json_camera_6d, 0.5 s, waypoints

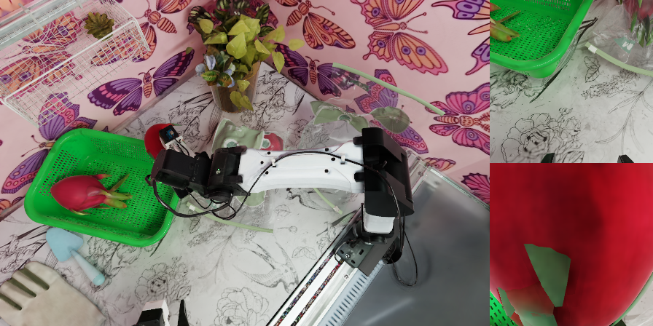R -156 15 655, -49 -12 86, 77 -53 36, 14. L -135 270 489, -13 -54 83, 99 -14 7, 36. Camera 749, 1 -39 -92
{"right": {"position": [-0.156, 0.015, 0.655], "rotation": [-0.412, -0.840, -0.352, 0.770, -0.528, 0.359], "gripper": 0.014}, "left": {"position": [-0.135, 0.270, 0.489], "rotation": [-0.076, -0.833, -0.548, 0.988, -0.135, 0.068], "gripper": 0.036}}

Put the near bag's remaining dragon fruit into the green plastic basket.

{"right": {"position": [-0.253, 0.017, 0.648], "rotation": [-0.542, -0.698, -0.468, 0.585, -0.713, 0.387], "gripper": 0.000}, "left": {"position": [-0.135, 0.270, 0.488], "rotation": [-0.078, -0.834, -0.547, 0.988, -0.138, 0.069], "gripper": 0.036}}
